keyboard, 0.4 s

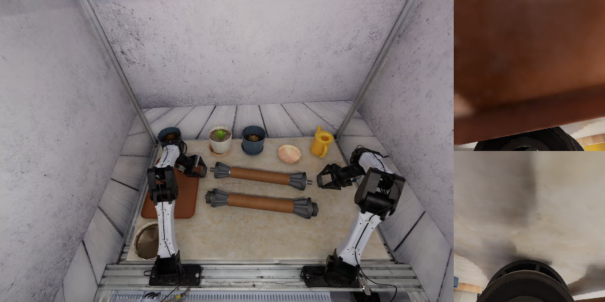R 433 858 515, -61 78 15, -9 12 -99, 63. L -182 883 611, 63 78 1, 18 -16 97, 62. Camera 924, -4 76 65, 100 5 0

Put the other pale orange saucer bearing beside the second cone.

R> a2 f12 s2 k1 e1 j1 x40 L> x41
